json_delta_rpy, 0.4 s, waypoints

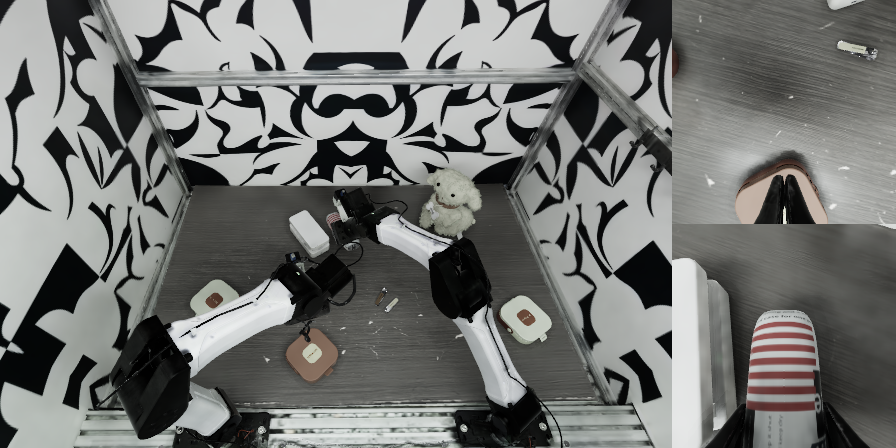R 522 33 50, 52 29 -80, 43 -90 -5, 51. L 242 135 122, 39 12 -91, 28 -96 0, 0. Camera -122 67 885, 63 -1 -78, -1 -100 1

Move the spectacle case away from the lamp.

{"right": {"position": {"x": -112.3, "y": -71.8, "z": 16.6}, "rotation": {"roll": -5.5, "pitch": 8.8, "yaw": -31.9}, "grip": 0.12}, "left": {"position": {"x": 0.1, "y": -0.1, "z": 0.2}}}
